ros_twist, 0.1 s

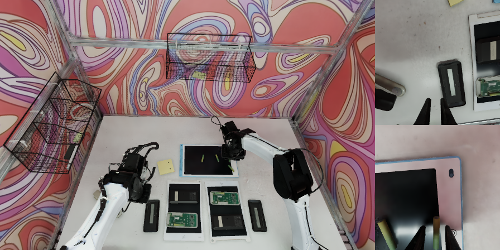R 467 -138 21, 25 -3 -97, -12 -99 0, 26. L 240 262 117, 23 -5 -97, -18 -98 0, 11. Camera -87 114 894, 66 -4 -75, -3 -100 3

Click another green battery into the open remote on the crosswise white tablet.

right_twist: {linear: {x: -0.006, y: -0.003, z: -0.005}, angular: {x: 0.00, y: 0.00, z: 0.00}}
right_gripper: {position: 0.025}
left_twist: {linear: {x: 0.000, y: 0.000, z: 0.000}, angular: {x: 0.00, y: 0.00, z: 0.00}}
left_gripper: {position: 0.011}
